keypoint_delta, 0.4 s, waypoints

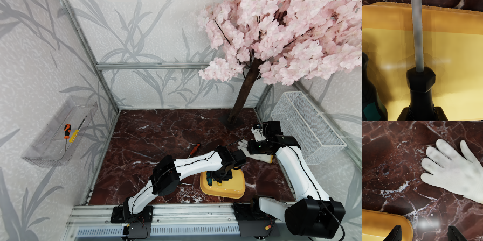R 385 708 396, -1 91 41, 100 0 1, 48. L 197 790 271, 10 99 1, 99 -10 -3, 25. Camera 886, 0 77 64, 100 0 0

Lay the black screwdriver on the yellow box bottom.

R500500500495500499504500499 L503502499494501500516499500
